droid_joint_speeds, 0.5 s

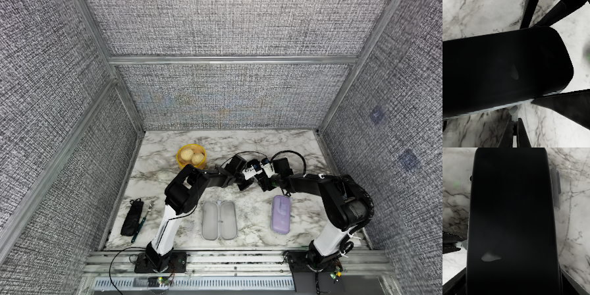R joints 17 101 46 -1 -6 -9, 370 -170 28, 50 27 -82, 48 -88 0, 82. L joints -41 127 78 1 20 22, 366 -92 24, 24 -67 -70, -94 -33 0, 4. Camera -125 60 905, 63 0 -77, 0 -100 -1

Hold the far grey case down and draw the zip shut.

[-0.10, 0.15, 0.21, -0.14, -0.24, -0.40, 0.23, 0.12, -0.03, -0.05, 0.08, -0.15, -0.20, 1.00]
